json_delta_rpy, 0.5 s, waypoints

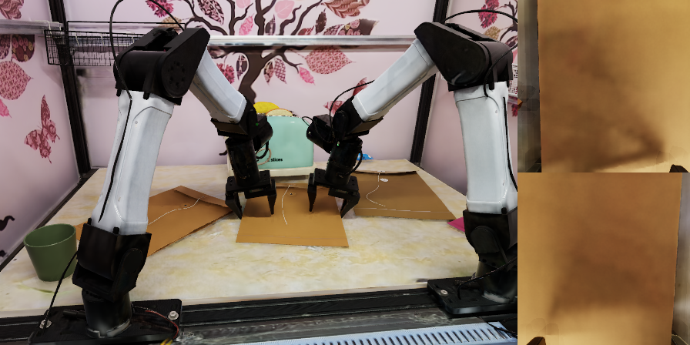R 326 -118 21, 20 13 -97, -23 -96 -18, 73. L 332 56 21, 14 -21 -97, -13 -97 20, 72. Camera -436 137 399, 93 -11 -34, -11 -99 0

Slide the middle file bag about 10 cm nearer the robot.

{"right": {"position": {"x": -41.2, "y": 8.1, "z": 4.6}, "rotation": {"roll": 4.5, "pitch": -1.4, "yaw": 6.3}, "grip": 0.78}, "left": {"position": {"x": -60.3, "y": -26.8, "z": 5.0}, "rotation": {"roll": -4.1, "pitch": -0.1, "yaw": 4.3}}}
